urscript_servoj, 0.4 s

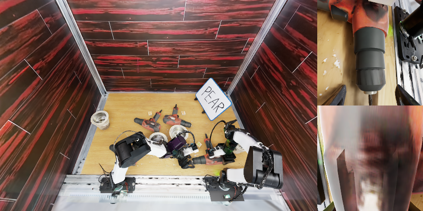R joints -13 78 38 -62 -1 -108, 137 -329 30, -21 6 -98, 97 11 -20, 68. L joints -64 112 53 14 32 -3, 118 -134 29, -22 -76 -61, -91 -8 42, 69. Camera -134 62 897, 63 0 -78, 0 -100 -1
servoj([-0.2241, 1.3587, 0.6623, -1.0775, -0.0178, -1.8880]) # right
rq_move(70) # right
servoj([-1.1112, 1.9546, 0.9164, 0.2477, 0.5583, -0.0493]) # left
rq_move(67) # left

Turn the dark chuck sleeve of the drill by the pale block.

rq_move(181) # right
servoj([-1.1207, 1.9792, 0.9691, 0.2371, 0.5505, -0.0696]) # left
rq_move(65) # left
